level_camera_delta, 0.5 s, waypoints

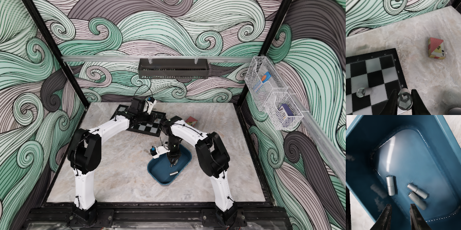R -2 827 389, -8 95 -30, -22 28 93, 27. L -104 759 636, 48 65 58, 84 -16 -52, 19. Camera 909, 0 76 65, 100 -1 0

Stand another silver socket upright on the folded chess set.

R515525474498488485499 L493536528499484518481
